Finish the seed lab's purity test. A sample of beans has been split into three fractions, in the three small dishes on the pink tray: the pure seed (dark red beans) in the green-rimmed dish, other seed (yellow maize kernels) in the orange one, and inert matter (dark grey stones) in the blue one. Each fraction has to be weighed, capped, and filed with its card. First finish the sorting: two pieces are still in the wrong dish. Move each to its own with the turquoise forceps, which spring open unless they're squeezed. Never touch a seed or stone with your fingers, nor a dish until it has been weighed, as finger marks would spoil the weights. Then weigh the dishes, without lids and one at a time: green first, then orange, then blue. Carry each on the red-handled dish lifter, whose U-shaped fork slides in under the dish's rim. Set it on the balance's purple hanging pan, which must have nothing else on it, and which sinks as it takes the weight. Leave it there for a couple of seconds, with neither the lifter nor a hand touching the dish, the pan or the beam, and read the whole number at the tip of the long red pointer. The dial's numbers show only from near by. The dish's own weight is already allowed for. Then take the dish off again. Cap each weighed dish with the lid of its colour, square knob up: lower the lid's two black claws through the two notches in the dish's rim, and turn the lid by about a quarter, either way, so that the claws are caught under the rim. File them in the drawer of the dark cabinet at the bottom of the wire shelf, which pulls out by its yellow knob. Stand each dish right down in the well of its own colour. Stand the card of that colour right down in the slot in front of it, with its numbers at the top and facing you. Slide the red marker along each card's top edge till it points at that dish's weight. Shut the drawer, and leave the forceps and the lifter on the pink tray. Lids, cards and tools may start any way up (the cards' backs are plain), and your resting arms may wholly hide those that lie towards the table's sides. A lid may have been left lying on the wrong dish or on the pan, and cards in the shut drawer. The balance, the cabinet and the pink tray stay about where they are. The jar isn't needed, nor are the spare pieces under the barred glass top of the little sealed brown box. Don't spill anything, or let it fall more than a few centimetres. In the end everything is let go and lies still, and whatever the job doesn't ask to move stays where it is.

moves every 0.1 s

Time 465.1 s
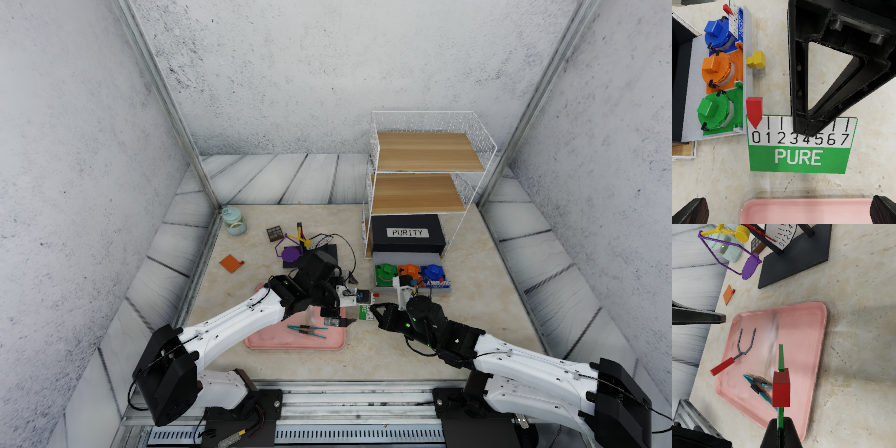C549 R522688340434548558568571518002 L511685342568570520490536407093

L497504493497503503500
L498505494498502502500
L500503495498502501500
L500502496
L500502496
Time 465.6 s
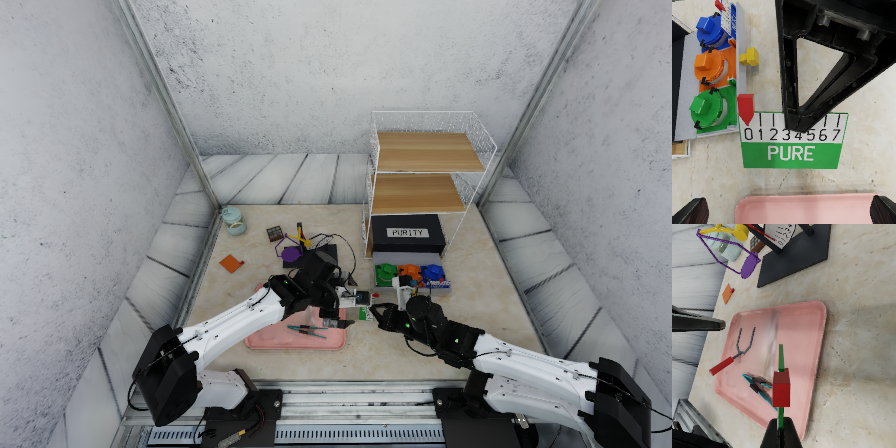C549 R522688340434549558568571518002 L510685341567572518488535407093

L500502498
L501501499
hold
hold
hold
L480493499496494502500
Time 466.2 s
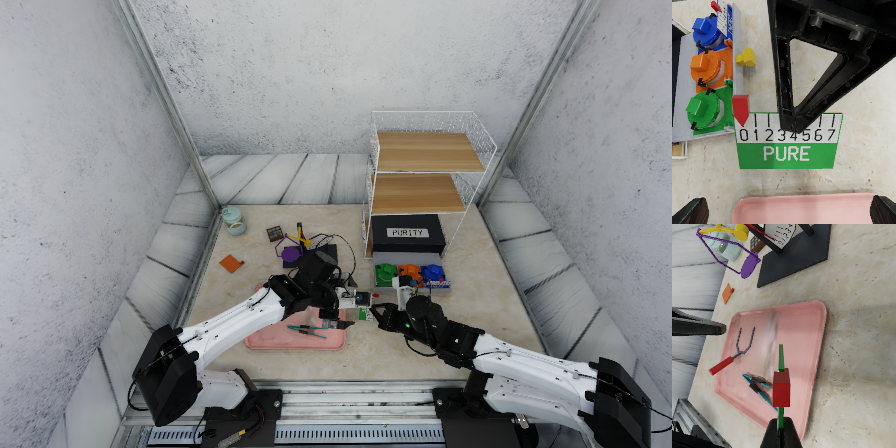C549 R522688340434549558568571518002 L510686341567572517487534407093

L459486496492489503500
R503487505501496494500 L439485495487479505500
R506475510503493489500 L430487492482473506500
R512474521506484479500 L428497490476465508500
R515480527508476470500 L425506489472460509500
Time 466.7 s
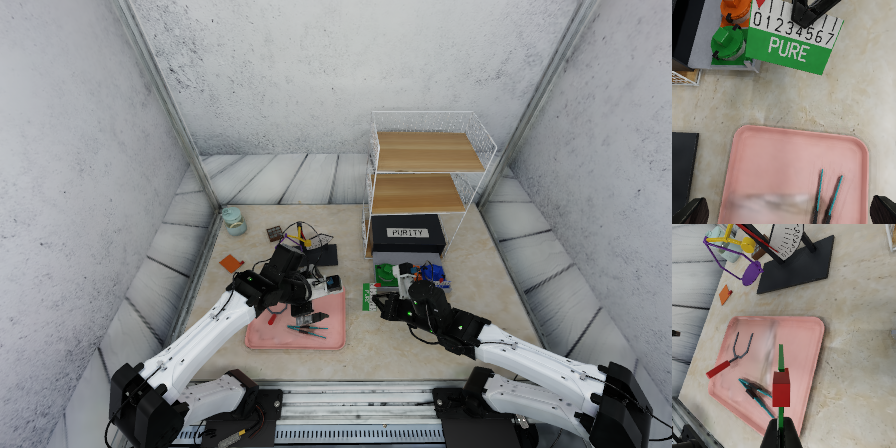C549 R525681347437553557575562525002 L487678342558578525516520403093

R519500525508467462500 L424510488472454509500
R519512518507459457500 L422510488473450510500
R518514512505453459500 L422508488476446509500
R518512510505450460500 L421507489478444509500
R519511510504447464500 L420508489482444508500
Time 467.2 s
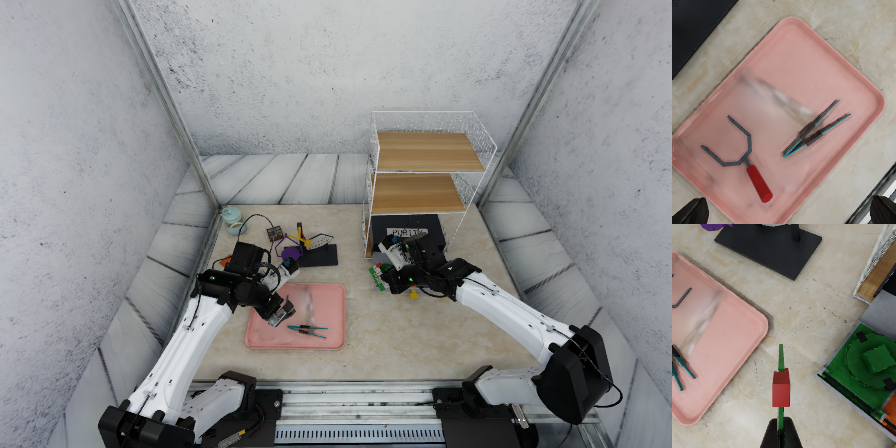C549 R532683362450578538576518563002 L458679340533589531571498430093

R521512509502445466500 L421509489485445507500
R523516512499443468500 L422510489489449506500
R525518513496441470500 L424510490491453506500
R523528506495448476500 L431519491494461505500
R522537499494456482500 L438529491495469504500
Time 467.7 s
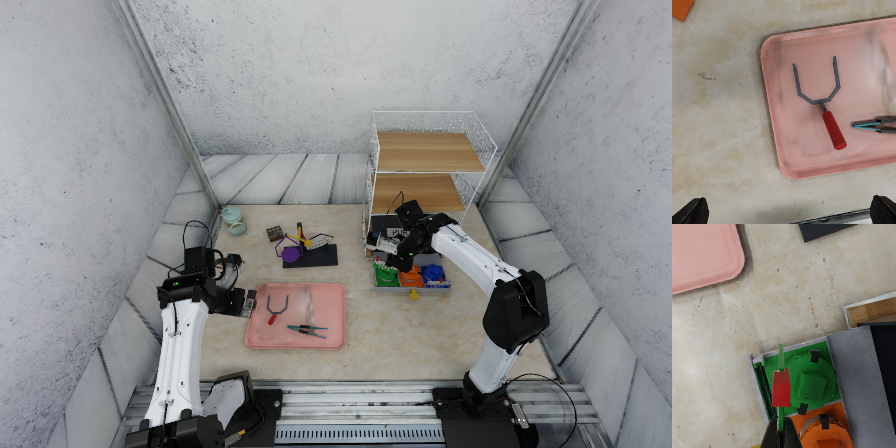C549 R538690375466593514526495596002 L429681339507593535599497487093

R517535488495471489500 L460528493496481503500
R510527488498483494500 L479519496497491503500
R505514490499491498500 L493509500499499503500
R503506493499496499500 L495508499498499503500
R501497496 L496508497497499503500
